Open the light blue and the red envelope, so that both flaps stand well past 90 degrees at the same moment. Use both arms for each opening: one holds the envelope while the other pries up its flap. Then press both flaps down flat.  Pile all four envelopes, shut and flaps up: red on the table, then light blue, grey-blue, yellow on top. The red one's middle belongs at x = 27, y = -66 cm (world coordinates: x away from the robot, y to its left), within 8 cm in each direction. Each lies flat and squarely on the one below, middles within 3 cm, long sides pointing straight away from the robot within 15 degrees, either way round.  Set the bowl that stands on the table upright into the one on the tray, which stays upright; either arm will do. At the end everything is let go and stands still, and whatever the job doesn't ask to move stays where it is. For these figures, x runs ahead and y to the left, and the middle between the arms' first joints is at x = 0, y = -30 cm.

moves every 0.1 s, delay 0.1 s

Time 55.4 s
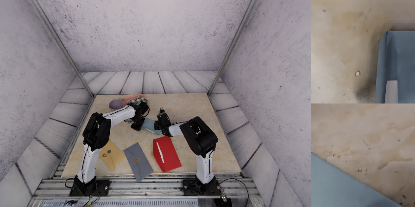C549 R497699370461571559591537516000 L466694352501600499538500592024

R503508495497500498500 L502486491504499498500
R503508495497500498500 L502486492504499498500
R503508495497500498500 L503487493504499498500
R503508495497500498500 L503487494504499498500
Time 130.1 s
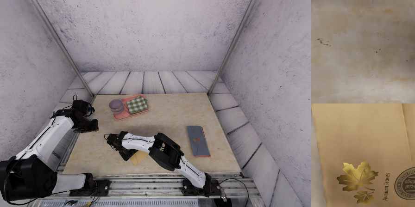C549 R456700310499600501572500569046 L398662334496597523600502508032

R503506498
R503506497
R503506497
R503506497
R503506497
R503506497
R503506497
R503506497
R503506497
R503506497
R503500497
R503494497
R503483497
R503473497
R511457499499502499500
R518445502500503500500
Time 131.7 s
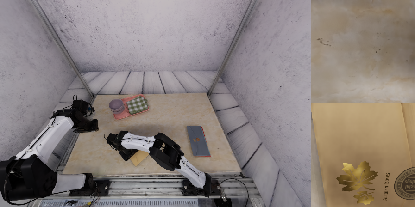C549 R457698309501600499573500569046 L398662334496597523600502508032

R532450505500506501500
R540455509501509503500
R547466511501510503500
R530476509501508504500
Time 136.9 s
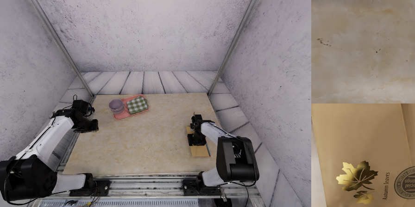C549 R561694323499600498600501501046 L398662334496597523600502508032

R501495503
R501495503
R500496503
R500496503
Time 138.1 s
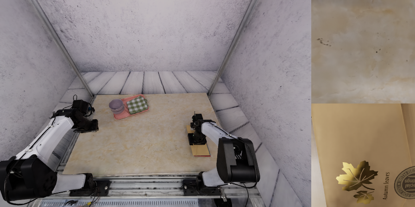C549 R562693324499600500600501502046 L398662334496597523600502508032

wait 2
R500504500
R500507500
R500509500
R499511500
R499511498
R499511496
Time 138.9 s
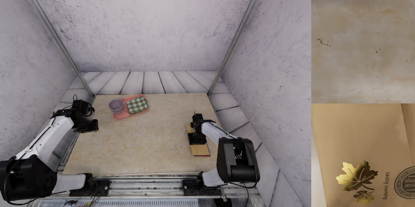C549 R562693325499600502600501502046 L398662334496597523600502508032

R499511495497500500514
R499511495497500500514
R500511495497500500509
R500509495
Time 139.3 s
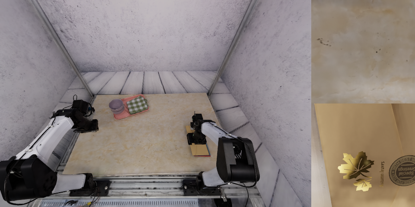C549 R562694325499600501600501502059 L398662334496597523600502508032

R500505496
R499502499
R499492500
R500483500
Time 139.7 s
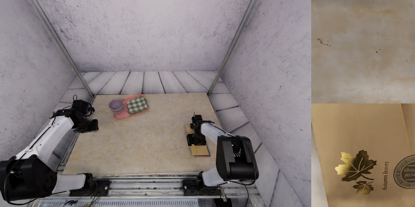C549 R562695324499600500600501502059 L398662334496597523600502508032

R500465500
R500449502
R499435502
R500430497
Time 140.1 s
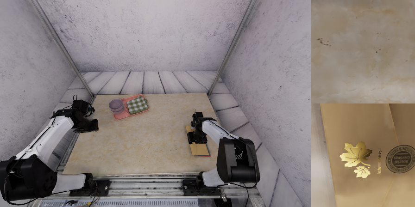C549 R562687326499600500600501502059 L398662334496597523600502508032

R500440490
R500450486496501500500
R500469485495500500500
R500481487496500500500
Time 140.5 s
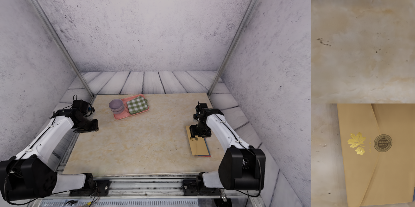C549 R562670327499600502600501501059 L398662334496597523600502508032

R500488490
R500490494
R500490497
R500490498
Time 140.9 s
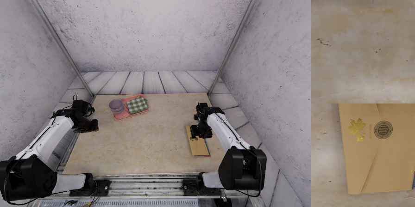C549 R562669325499600498600501501059 L398662334496597523600502508032

R500491499
R500493500
R500496500
hold
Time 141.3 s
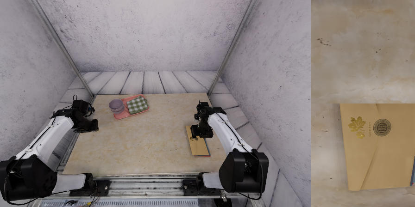C549 R562667324499600499600501501059 L398662334496597523600502508032

hold
hold
hold
hold
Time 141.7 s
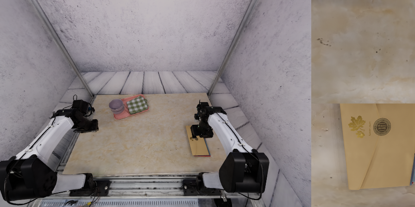C549 R562667324499600499600501501059 L398662334496597523600502508032

hold
hold
hold
hold
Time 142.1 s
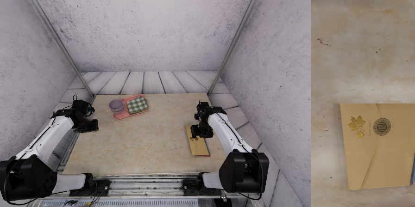C549 R562667324499600499600501501059 L398662334496597523600502508032

hold
hold
hold
hold
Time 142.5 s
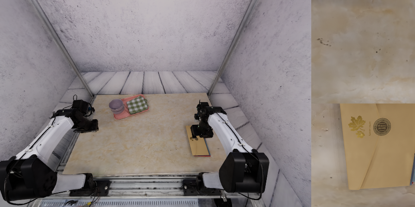C549 R562667324499600499600501501059 L398662334496597523600502508032

done
